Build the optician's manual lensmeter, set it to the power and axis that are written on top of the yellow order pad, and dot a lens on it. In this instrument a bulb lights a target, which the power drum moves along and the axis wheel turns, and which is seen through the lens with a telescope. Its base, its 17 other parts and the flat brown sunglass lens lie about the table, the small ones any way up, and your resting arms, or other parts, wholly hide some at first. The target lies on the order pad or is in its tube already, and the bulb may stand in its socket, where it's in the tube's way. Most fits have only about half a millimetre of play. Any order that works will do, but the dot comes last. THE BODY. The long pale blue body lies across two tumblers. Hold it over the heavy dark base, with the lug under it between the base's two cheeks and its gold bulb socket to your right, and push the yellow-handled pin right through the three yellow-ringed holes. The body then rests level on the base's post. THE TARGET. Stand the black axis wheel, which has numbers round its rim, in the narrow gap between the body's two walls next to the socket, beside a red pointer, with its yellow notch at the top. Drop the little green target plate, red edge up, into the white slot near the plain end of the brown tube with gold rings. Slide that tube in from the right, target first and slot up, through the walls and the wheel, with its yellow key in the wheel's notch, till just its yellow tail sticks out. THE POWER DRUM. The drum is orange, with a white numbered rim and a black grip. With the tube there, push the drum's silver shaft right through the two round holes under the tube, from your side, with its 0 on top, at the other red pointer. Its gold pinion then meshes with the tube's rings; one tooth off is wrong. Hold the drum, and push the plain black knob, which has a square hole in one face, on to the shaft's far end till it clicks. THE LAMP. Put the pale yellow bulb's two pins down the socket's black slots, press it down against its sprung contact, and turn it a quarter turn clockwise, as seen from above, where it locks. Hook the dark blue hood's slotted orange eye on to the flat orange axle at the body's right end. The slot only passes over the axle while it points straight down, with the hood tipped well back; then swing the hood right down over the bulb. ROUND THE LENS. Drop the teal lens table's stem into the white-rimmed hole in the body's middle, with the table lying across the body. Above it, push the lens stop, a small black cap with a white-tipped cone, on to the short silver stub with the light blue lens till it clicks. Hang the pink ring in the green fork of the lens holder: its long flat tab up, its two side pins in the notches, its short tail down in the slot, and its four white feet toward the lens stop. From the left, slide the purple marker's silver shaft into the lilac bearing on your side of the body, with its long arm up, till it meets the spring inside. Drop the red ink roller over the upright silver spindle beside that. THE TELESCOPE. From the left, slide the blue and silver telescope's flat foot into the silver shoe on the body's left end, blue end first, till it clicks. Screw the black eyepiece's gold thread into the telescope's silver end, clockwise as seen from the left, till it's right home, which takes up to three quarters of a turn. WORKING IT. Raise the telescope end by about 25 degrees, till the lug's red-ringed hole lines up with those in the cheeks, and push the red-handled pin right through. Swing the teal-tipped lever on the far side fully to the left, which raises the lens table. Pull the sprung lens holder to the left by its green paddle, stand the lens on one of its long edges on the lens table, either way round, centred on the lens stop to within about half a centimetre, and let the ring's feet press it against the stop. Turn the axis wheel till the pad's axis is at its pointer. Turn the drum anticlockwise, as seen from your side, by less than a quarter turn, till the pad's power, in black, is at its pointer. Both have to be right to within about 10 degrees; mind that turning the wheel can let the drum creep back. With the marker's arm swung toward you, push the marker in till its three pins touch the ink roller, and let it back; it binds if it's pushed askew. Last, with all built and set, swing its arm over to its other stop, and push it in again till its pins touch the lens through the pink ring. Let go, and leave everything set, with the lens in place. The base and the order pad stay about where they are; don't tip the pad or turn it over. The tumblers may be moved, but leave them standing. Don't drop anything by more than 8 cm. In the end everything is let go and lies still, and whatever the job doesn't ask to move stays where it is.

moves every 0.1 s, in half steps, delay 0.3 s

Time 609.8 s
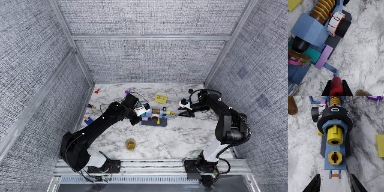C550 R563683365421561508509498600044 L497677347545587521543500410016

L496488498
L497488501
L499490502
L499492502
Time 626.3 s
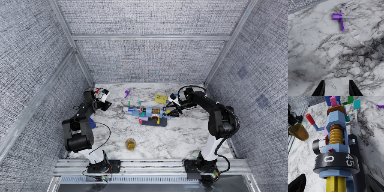C550 R543681367413548493507525596087 L433691390534569564589499453036

L442486564522486498500
L444482563523486499505
L441478571525486500505
L427486579528482499500
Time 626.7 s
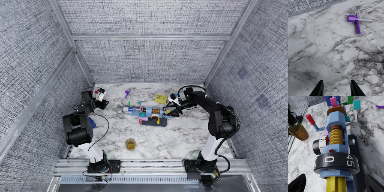C550 R543681367413548494507525597087 L425695397530566569592499461041

L437486564523486499500
L436486562522486500505
L433480569524484501505
L421484578529482501500
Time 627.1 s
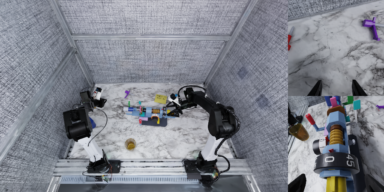C550 R543681367413548494507525597087 L417698405525561575595499469045

L435484561524484501500
L433486560522484500506
L430482565524482501506
L420482576526480502500
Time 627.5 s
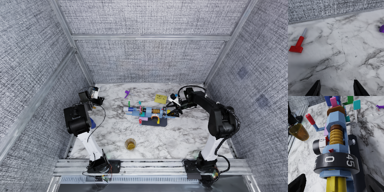C550 R543681367413548494507525597087 L409702412521557580597498476050

L431484559523482503500
L437482551521484504505
L444478547521486504505
L444474547521488504500
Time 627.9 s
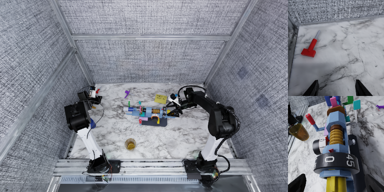C550 R543681367413548494507525597087 L401705420515552584599498483055

L447476540518490505500
L453478534518490505500
L459476531516492504500
L465476529515492506500
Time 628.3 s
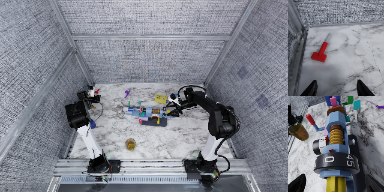C550 R543681367413548494507525597087 L395707425511549587599497489059

L465474529515492506500
L463474528515492506500
L463474528515492506500
L466474523513494505500
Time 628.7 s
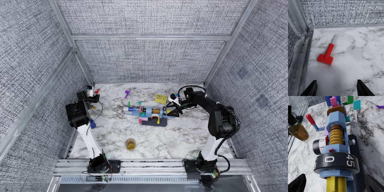C550 R543681367413548494507525597087 L393709427509547588600497492059

L470474518512496506500
L474472516512496506500
L476470515512496506500
L478472516512498506500
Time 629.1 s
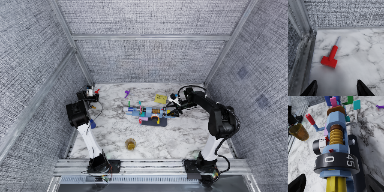C550 R543681367413548494507525597087 L391709429507546589600497494059

L478472516511498506500
L480476512509498505500
L487484507507498504500
L496494503
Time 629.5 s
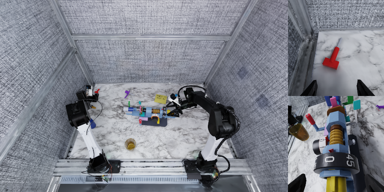C550 R543681367413548494507525597087 L389708430506544590600497494059

hold
L503504499
L503506499
L503506499
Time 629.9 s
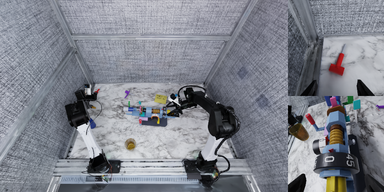C550 R543681367413549494507525597087 L387705431504540591600500495059

L503504499
L503504499
hold
hold
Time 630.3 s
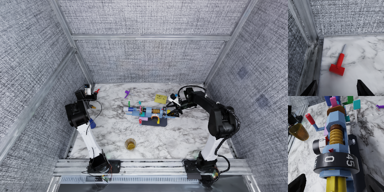C550 R543681367413549494507525597087 L387705431504540591600500495059

R493504501
R484508501
R484508501
R485508503
R487506507
R486506506
R483506507
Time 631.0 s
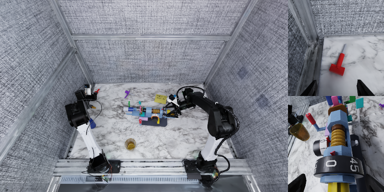C550 R541683366413549492506526596087 L387705431504540591600500496059

R485504508
R484504510
R491500509
R495498509
